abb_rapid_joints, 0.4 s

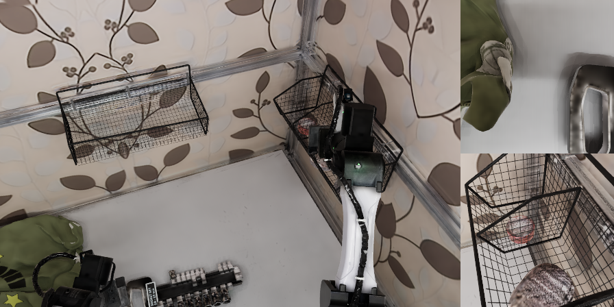R joints -27 96 132 -67 -4 -4, 378 -479 451, 80 -31 -51, -35 -94 2, 93. L joints -31 90 68 -44 -12 -27, 336 143 133, 46 -3 -89, -3 -100 1, 93. Camera -200 -15 1162, 63 -22 -74, -35 -94 -1
T_ROB_R: MoveAbsJ [-26.7,95.5,132.3,-66.8,-4.4,-3.9], vmax, fine, tool0;
T_ROB_R: g_MoveTo 93.3;
T_ROB_L: MoveAbsJ [-31.2,89.6,68.4,-43.6,-12.0,-27.0], vmax, fine, tool0;
T_ROB_L: g_MoveTo 93.1;

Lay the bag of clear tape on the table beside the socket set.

T_ROB_R: MoveAbsJ [-26.2,96.5,133.0,-69.7,-6.2,-4.4], vmax, fine, tool0;
T_ROB_R: g_MoveTo 93.2;
T_ROB_L: MoveAbsJ [-26.1,77.3,61.2,-39.0,-15.0,-20.5], vmax, fine, tool0;
T_ROB_L: g_MoveTo 93.4;
